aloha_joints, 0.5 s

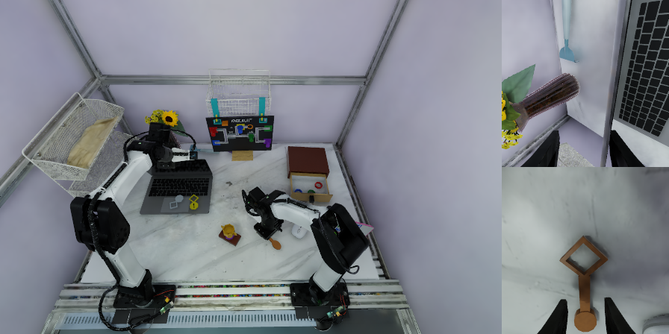R joints 39 95 58 -52 1 -4, 214 -132 33, 1 -1 -100, 68 -73 1, 34. L joints -8 103 96 -46 -9 83, 476 260 204, 61 6 -79, -80 0 -61, 43. Camera -130 -54 881, 63 -1 -78, -1 -100 1
[-0.145, 1.804, 1.675, -0.800, -0.161, 1.456, 0.47, 0.675, 1.653, 1.006, -0.913, 0.018, -0.072, 0.37]

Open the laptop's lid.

[-0.133, 1.840, 1.767, -0.840, -0.098, 1.465, 0.48, 0.675, 1.653, 1.006, -0.912, 0.018, -0.072, 0.37]
